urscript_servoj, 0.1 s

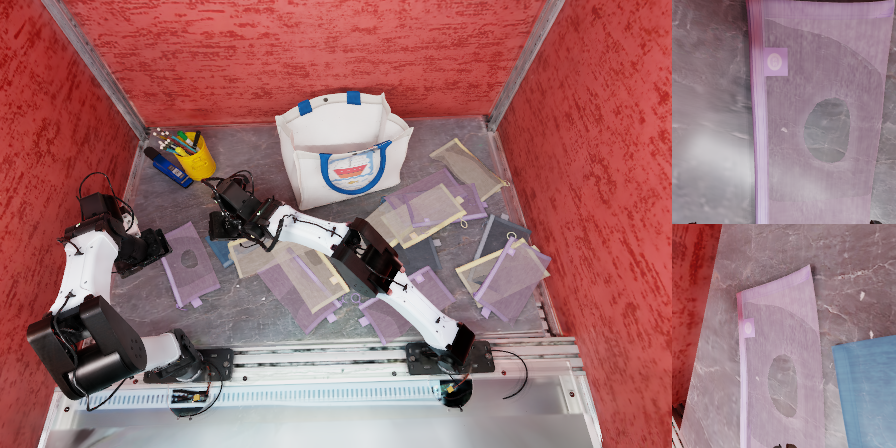R joints 57 142 120 -20 -19 50, 312 270 95, 11 76 -65, 32 -64 -69, 2. L joints 25 75 52 -53 5 -4, 241 399 111, 23 1 -97, 47 -88 10, 75. Camera -115 -40 934, 47 -1 -88, -3 -100 -1
servoj([0.9887, 2.4846, 2.0978, -0.3505, -0.3318, 0.8688]) # right
rq_move(250) # right
servoj([0.4326, 1.3164, 0.9129, -0.9309, 0.0947, -0.0783]) # left
rq_move(53) # left

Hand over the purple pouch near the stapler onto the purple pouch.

servoj([1.0389, 2.4541, 1.8631, -0.0936, -0.2707, 0.9189]) # right
rq_move(251) # right
servoj([0.3936, 1.3000, 0.6805, -0.6863, 0.0911, -0.1096]) # left
rq_move(50) # left
